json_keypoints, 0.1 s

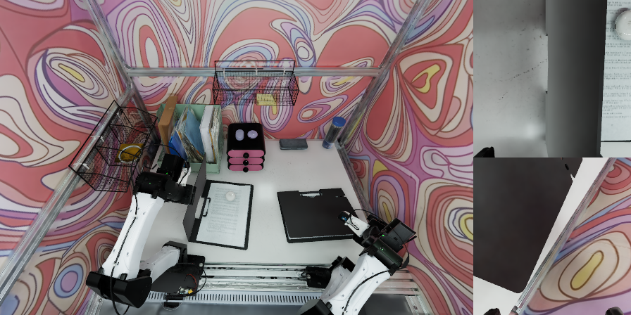R 166 -411 142, 66 -28 -70, 55 -45 71, 62. L 190 282 227, 34 -2 -94, -6 -100 0, 56. Camera -143 38 891, 63 8 -77, 9 -100 -2
{"right": {"points": [86.8, -376.6, 225.4, 143.4, -392.2, 112.9, 188.8, -428.9, 171.0]}, "left": {"points": [149.6, 284.1, 339.3, 188.0, 243.6, 226.5, 192.9, 319.8, 226.6]}}

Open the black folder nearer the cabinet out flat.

{"right": {"points": [81.8, -374.9, 208.5, 140.1, -387.0, 96.4, 188.2, -419.5, 155.4]}, "left": {"points": [149.3, 284.1, 339.6, 187.8, 243.5, 226.7, 192.7, 319.9, 226.9]}}
